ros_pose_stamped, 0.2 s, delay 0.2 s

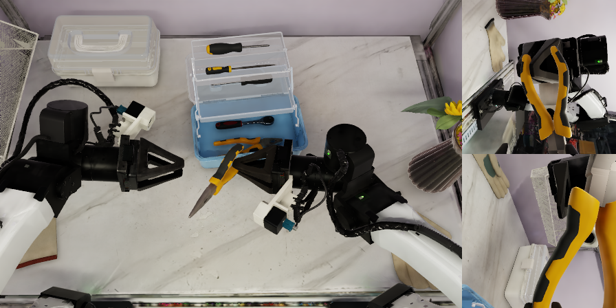R 249 -17 242, 16 97 -16, 24 12 96, 12. L 234 95 273, 1 -98 -19, -1 -19 98, 32. Camera 1 4 855, 41 0 -91, 0 -100 0
right_pose: {position: {x: 0.2488, y: -0.0168, z: 0.2419}, orientation: {x: -0.144, y: -0.749, z: -0.647, w: 0.015}}
right_gripper: {position: 0.0122}
left_pose: {position: {x: 0.2339, y: 0.0952, z: 0.2732}, orientation: {x: 0.770, y: -0.001, z: 0.010, w: 0.637}}
left_gripper: {position: 0.0316}

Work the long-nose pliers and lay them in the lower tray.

right_pose: {position: {x: 0.3020, y: -0.0469, z: 0.2277}, orientation: {x: -0.250, y: -0.801, z: -0.541, w: 0.060}}
right_gripper: {position: 0.0000}
left_pose: {position: {x: 0.2553, y: 0.0988, z: 0.2446}, orientation: {x: 0.835, y: -0.154, z: 0.090, w: 0.521}}
left_gripper: {position: 0.0242}
